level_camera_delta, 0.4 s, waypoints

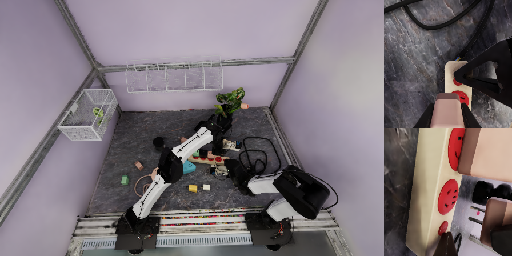R 175 834 417, -11 53 84, -10 -85 52, 0. L 145 787 444, 33 94 -1, -17 5 -98, 26. Camera 876, -3 78 62, 100 3 0

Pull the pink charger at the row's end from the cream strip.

R502510494495499497500 L501480501503500496474
